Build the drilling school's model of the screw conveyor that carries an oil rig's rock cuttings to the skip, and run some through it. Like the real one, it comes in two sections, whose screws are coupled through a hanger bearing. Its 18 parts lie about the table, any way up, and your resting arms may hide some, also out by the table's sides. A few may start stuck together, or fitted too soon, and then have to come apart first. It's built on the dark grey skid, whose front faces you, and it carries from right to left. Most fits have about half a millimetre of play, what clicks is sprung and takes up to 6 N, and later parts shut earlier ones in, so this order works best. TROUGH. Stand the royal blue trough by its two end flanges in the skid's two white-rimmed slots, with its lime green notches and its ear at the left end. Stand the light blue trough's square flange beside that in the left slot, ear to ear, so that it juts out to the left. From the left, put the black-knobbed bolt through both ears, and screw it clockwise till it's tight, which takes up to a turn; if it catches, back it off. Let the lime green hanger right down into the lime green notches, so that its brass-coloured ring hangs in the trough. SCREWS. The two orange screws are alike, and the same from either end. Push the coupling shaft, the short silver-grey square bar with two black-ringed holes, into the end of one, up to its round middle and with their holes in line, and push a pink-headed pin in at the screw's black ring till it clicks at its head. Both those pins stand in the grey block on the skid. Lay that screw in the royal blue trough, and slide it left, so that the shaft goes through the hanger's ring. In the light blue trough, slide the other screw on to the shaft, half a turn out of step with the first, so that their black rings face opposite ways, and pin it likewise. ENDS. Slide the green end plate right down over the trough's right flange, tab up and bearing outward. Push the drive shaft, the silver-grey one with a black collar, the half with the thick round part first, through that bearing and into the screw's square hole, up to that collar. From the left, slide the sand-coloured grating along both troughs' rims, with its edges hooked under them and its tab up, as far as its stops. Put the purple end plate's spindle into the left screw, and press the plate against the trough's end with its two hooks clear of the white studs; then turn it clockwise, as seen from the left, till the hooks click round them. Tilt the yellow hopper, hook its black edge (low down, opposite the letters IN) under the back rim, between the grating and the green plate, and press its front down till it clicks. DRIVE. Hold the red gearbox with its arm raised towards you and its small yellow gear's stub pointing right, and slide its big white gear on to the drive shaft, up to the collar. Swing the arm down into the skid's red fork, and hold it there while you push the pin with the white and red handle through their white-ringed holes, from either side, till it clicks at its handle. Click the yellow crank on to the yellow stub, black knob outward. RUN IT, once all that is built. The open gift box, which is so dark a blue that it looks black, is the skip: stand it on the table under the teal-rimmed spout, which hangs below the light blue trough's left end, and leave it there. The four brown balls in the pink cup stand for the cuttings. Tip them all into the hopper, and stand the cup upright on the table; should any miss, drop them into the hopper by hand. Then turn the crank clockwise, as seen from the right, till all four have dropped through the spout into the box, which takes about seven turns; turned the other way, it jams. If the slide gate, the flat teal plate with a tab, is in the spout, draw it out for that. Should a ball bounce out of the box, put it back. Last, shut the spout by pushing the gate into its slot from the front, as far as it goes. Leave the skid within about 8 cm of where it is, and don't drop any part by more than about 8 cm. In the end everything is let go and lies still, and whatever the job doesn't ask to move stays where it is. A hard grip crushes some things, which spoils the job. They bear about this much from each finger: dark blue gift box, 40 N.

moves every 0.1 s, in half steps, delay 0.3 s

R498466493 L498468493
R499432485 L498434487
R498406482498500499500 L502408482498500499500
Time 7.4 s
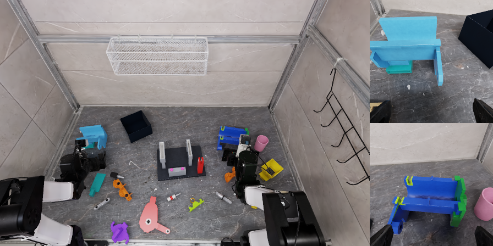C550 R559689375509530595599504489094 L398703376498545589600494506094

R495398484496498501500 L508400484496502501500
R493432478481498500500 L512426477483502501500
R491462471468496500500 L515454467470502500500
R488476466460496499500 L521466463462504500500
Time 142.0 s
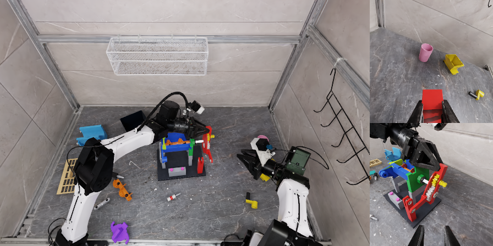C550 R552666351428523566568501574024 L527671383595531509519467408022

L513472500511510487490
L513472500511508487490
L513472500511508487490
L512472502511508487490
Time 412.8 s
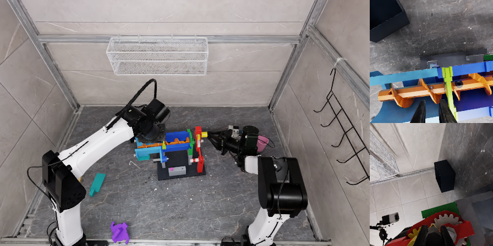C550 R527681385421518559502596473016 L473673375507590542600493500017

hold
hold
hold
hold
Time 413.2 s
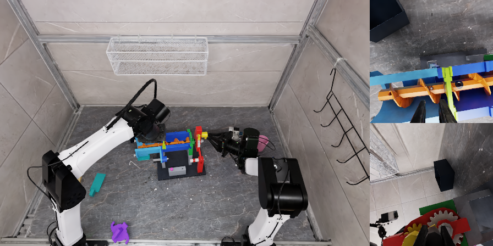C550 R527681383421518559502597474016 L473673375507590542600493500017

hold
hold
hold
hold
hold
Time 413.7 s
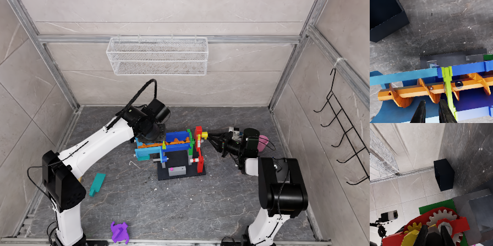C550 R527681383421517559502597474016 L473673375507590542600493500017

hold
hold
hold
R499500502500502500525 L472488495504498501518
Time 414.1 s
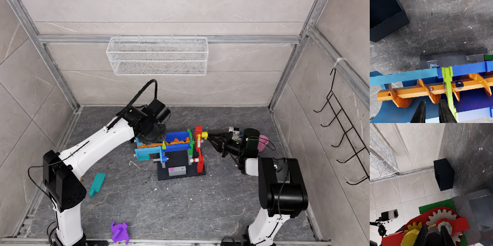C550 R527681383421517559502597475016 L473674375506591542600493500017

R499500502500502500525 L445478488506498502518
R501498503500502500515 L420466481509496503511
R502494507 L403454482515496501500
R500494506 L396452488520496498500
R500494506 L398468488522496499500
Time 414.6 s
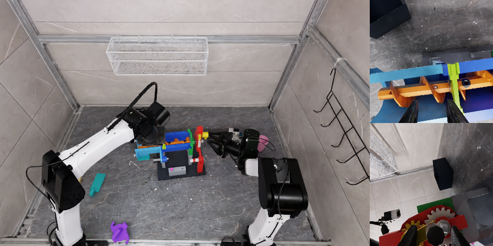C550 R527682382421518558502597474039 L470677373504592540600495500035

R514492496 L405490489518498502500
R528488486 L410502490518498502500
R540486476 L412504493520498503500
R542492470 L413504496521500501500
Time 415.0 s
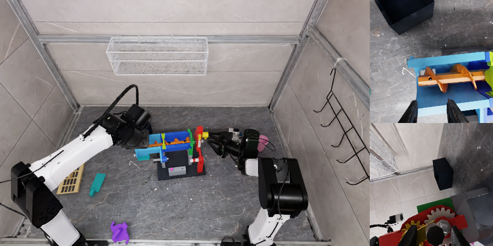C550 R527682382421518558502597474040 L457674369504590543600495503035

R539500467 L415504496523500501500
R531504466 L416504499523500500500
R509500467501494492495 L419508496521500501500
R487492470508492484495 L421510496521502501500
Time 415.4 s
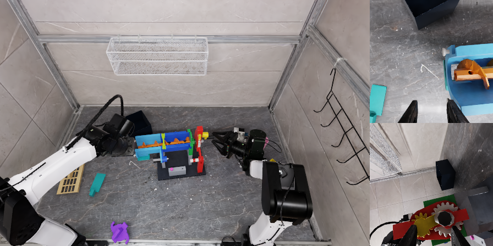C550 R531679380422516560502597476040 L443679365501589546600497505035

R472488471513490475495 L424510495521502501500
R467492472512490470495 L424512493522504499500
R468498476513492468495 L426512494522504499500
R472498482513494468495 L425510496521504501500
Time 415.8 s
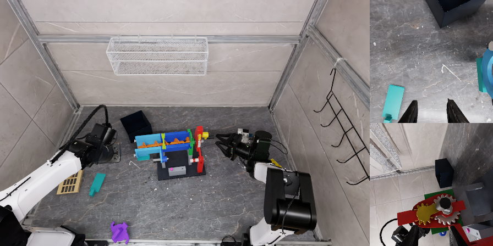C550 R534677376422518559507598479035 L427685362497586551600498508035

R486500493508496475495 L454498503519506500500
R485500495510498476500 L454498503519508500500
R484500492512496472500 L447504501519508500500
R475498487515494469500 L427514492518504502500
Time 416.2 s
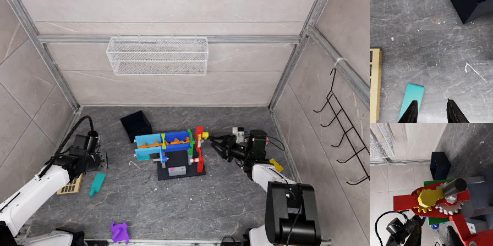C550 R528675371421523556520597487030 L415690358496584554599498511035

R484496492512496477500 L451504496516504503500
R485498495513498475500 L456502500518508502500
R484502492513498473500 L449502502520508503500
R476498490517496470500 L428512494522506503500
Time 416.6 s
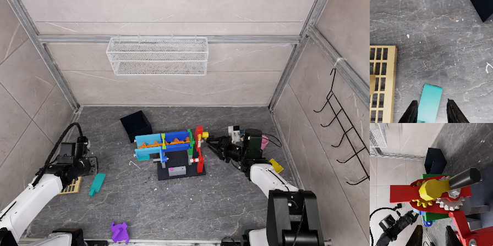C550 R524674369422530555533594495027 L403696356494582556599498513035

R485494495514498477500 L450502498518506504500
R484496497515498475500 L455500502520510505500
R483498494516498472500 L450498504521510505500
R476498490517496470500 L437506498521508505500
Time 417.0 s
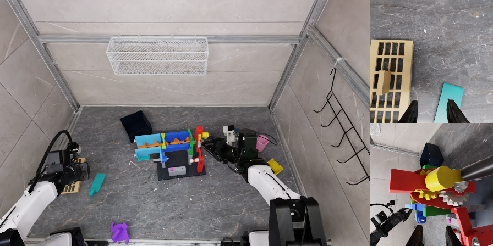C550 R520674366424536554544590503027 L393700353493581558599498515035

R470494488523494463500 L438510496519508506500
R468496487525494458500 L445510500519512506500
R465500484526494454500 L447510501518512508500
R467502485529494451500 L447510501518510508500
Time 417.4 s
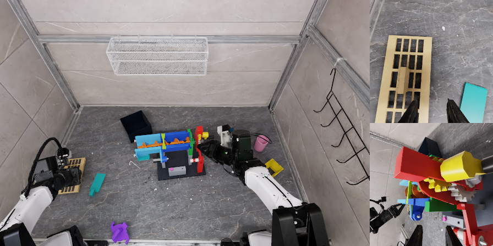C550 R516674363426540554553584510027 L385703351492578561599498516035

R469508485529496451500 L468498508518512508500
R471510486530496449500 L485488512516512508500
R470516488530496449500 L497482514514512507500
R472518490532498450500 L499484510511508506500
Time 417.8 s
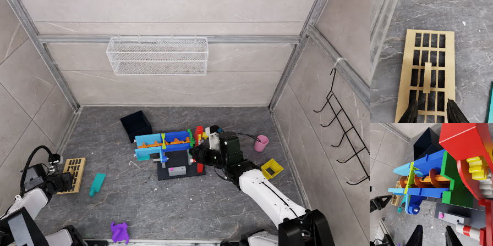C550 R507674358431548554568568527027 L375709348491576564599498517035

R474526491531498452500 L498486506509506503500
R475536493531498452500 L498488506508504503500
R478558497529500453500 L499490504508502503500
R481576500526502456500 L499492502
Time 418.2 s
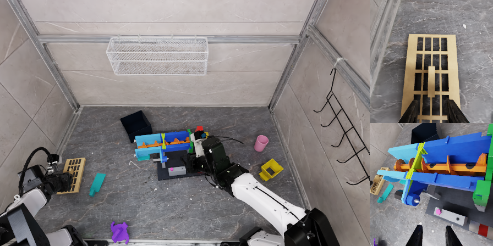C550 R499677352438556556579546541027 L374708349492574567599499513035

R490576503521504463500 L499494502
R495560509520504473500 L497492501
R495540513519506481500 L499494502
R494532513515504486500
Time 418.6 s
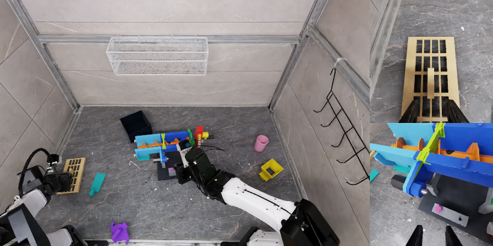C550 R492685348447561559583522551027 L374708349492572569599499512035

R495528509512504489500
R497526508510504491500
R497526508508504490500
R498528506508504490500
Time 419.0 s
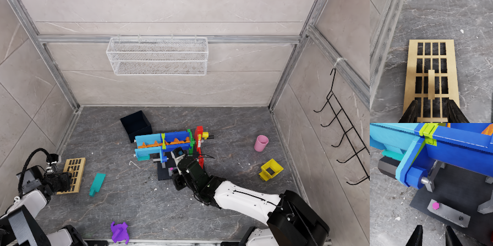C550 R491692348453562563584510553027 L374707350492571570599500512035

R499528504505504491500
R501528504505504491500
R501526504505504491500
R501524504504504493500
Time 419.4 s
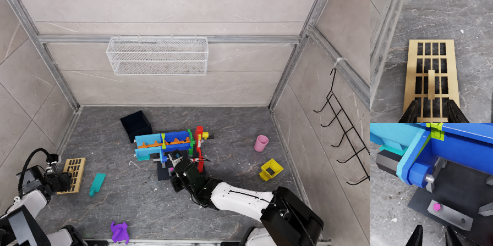C550 R490695347455561565584505554027 L374707350492571570599500512035

R503520503504504495500
R505516504
R507514504
R505514504
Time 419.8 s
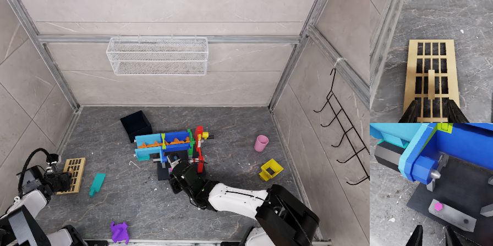C550 R489696347456561566584502554027 L374707350492571570599500512035

R505514504
R505514504
R504508501
hold
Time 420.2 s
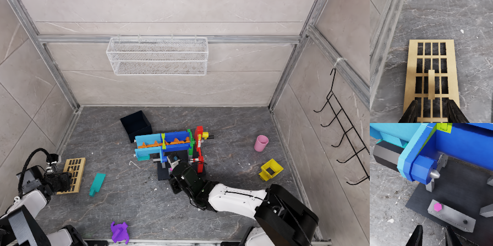C550 R489697348457560567584501554027 L374707350492571570599500512035

hold
hold
hold
R495510515
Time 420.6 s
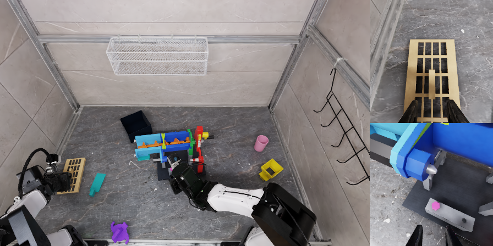C550 R489698348458561568585500553027 L374707350491571570599500512035

R492516529497500501500
R489520538
R485504537
R478490535502498507500
R475486530504496508500
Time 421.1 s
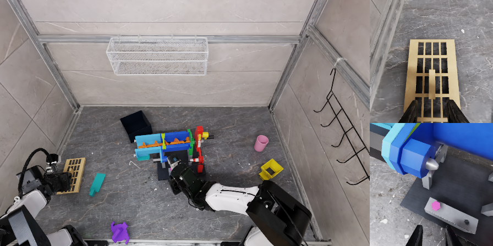C550 R489702349460563567585499553027 L374707350491571570599500512035

R478492526502496507500
R483496524502498505500
R484496522502498505500
R487500519
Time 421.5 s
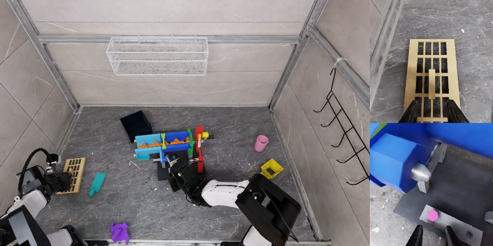C550 R488705352460563566585499552027 L374707350492571569599500512035

R490504516
R494504513
R495504509
R498504506
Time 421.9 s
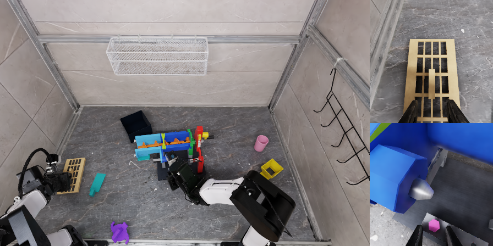C550 R486705354459561567585500552027 L374707350492571569599500512035

R498504506
R499504504
R499504504
R501504503
